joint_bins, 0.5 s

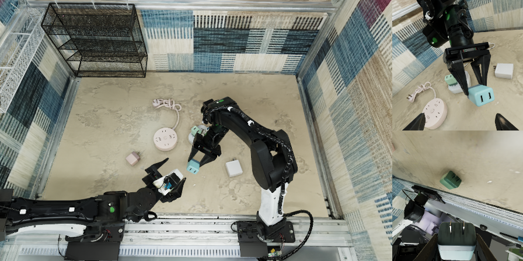R joints 29 111 87 -79 -43 34, 222 -51 131, -49 52 -70, -31 -86 -41, 39. L joints -81 59 27 8 -43 10, 164 20 193, 77 -55 -31, -64 -65 -42, 80. Camera -94 -49 938, 48 0 -88, 0 -100 1

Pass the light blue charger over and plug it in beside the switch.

128 123 119 144 109 160 0 128 128 128 128 128 128 231
